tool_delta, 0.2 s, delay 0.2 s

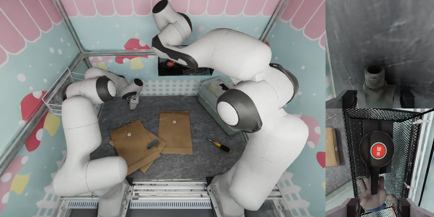R 85 394 748, 35 85 39, -1 -42 91, 43. L -290 865 791, -41 89 18, 16 27 -95, 50. Camera 887, -1 78 63, 100 1 0

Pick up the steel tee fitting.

R500500500500500500501 L500500500500500500460
